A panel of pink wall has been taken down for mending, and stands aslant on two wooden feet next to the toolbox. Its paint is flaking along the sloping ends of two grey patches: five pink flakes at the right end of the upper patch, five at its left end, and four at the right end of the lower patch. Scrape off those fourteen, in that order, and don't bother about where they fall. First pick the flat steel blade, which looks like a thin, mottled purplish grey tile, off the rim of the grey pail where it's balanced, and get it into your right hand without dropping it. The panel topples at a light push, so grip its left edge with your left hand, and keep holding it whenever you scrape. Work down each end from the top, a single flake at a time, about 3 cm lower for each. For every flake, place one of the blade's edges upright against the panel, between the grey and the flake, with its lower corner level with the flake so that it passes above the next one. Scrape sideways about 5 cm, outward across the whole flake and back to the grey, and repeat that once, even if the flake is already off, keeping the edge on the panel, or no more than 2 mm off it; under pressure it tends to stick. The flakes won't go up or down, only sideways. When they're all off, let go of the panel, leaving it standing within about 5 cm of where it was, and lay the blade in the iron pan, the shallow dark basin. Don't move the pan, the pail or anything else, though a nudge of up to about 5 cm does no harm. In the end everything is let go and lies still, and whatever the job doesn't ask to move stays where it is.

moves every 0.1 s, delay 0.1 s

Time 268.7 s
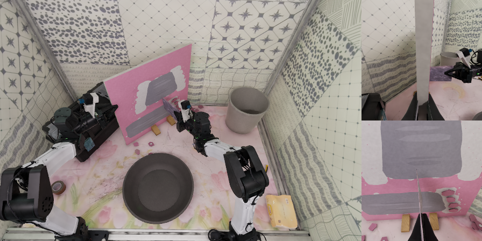C551 R502678405439511578579502562002 L438650387577492564564499423012

R514493516506488501498
R511493513505489501498
R508494508505491500498
R504494508504492500498
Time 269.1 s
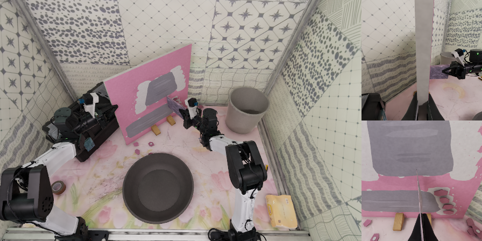C551 R508680411432509573573502568002 L438650387577492564564499423012

R502493509504494500498
R501493510504495500498
R501494510503495499498
R503494507503496499498
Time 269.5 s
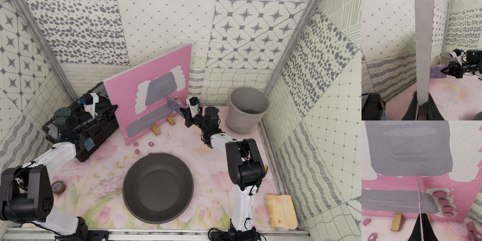C551 R507680413429507570570502571002 L438650387577492564564499423012

R503494508503497499498
R502496508502497499498
R501498510501497499498
R502498508
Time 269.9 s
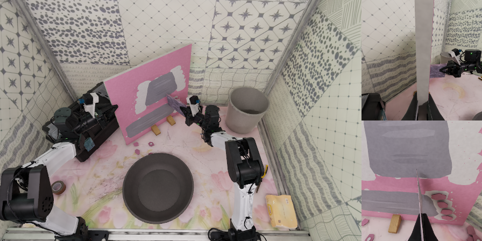C551 R507680415428506569569501572002 L438650387577492564564499423012

R503498505
R503497503
R503497503
R503498502
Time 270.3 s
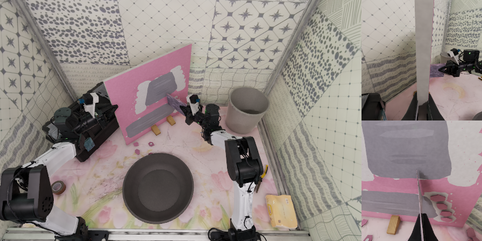C551 R508679416427506568568500573002 L438650387577492564564499423012

R502500501
R500502500
hold
hold
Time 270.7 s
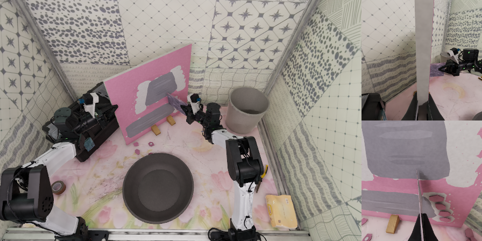C551 R508679417427507568568500574002 L438650387577492564564499423012

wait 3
R501499501
R501499503502500499498
R501499502
hold
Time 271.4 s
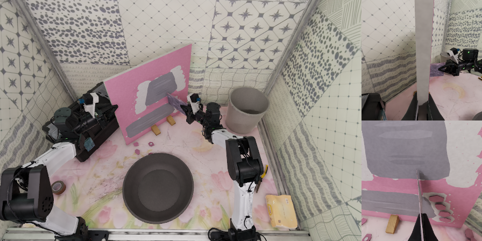C551 R508679417427507568568499574002 L438650387577492564564499423012

hold
hold
R504500503500502500498
R507500505500505500498
R513500511500510500498
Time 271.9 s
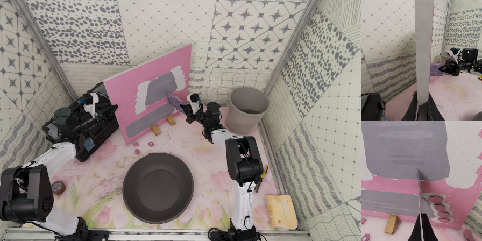C551 R508679417427507568568498574002 L438650387577492564564499423012

R517500516500515500498
R525500521500521500498
R531499524500525501498
R525499519500520501498
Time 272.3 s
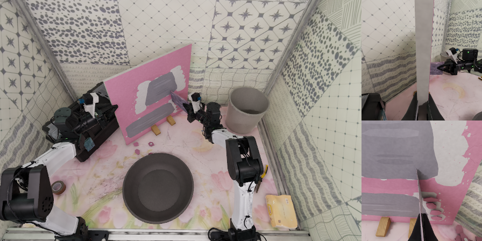C551 R513679421436507577577497564002 L438650387577492564564499423012

R519499513500515501498
R502498501500501502498
R488498490500490502498
R479498481500482502498
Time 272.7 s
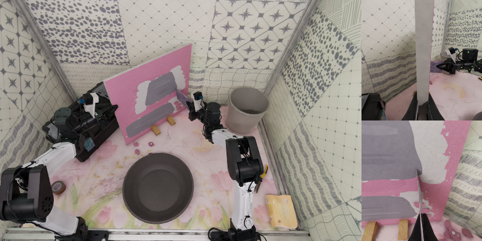C551 R516680424442508581581496558002 L438650387577492564564499423012

R474498475500478502498
R480499480500483501498
R487499487500489501498
R502500501500502501498
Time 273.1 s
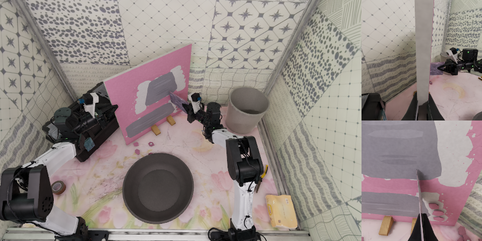C551 R510679419430507571571498571002 L438650387577492564564499423012

R513500512500512500498
R523500520500520500498
R530500524500525501498
R524499518500520501498
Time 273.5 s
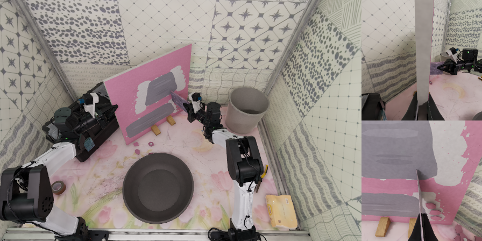C551 R513679421435507576576497565002 L438650387577492564564499423012

R516499512500513501498
R500499499500500502498
R486498489500490502498
R478498481500482502498
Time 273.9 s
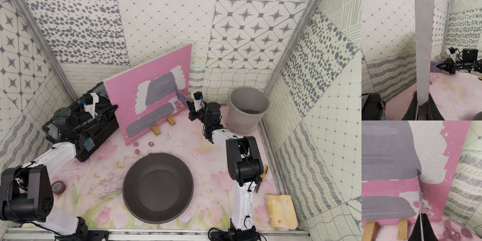C551 R516680424443508582582496558002 L438650387577492564564499423012

R473499475500477502498
R480499480500482501498
R487499487500489501498
R498510495499494500498
